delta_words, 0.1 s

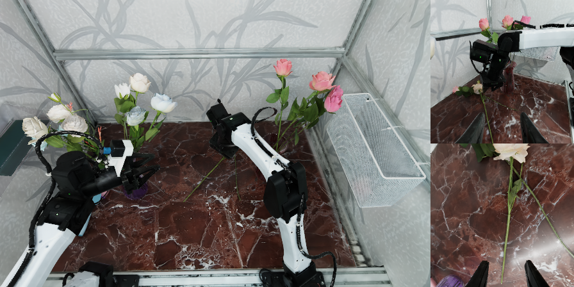R 25 726 552, -9 94 33, 80 26 -54, 40. L -177 530 363, 87 9 49, 49 -1 -87, 41. Camera 882, 0 78 63, 100 0 0

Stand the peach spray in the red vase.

R left 4 down 18 near 4 tipnear 6 cw 1 tipright 1 close 1 L right 0 tipaway 0 open 1
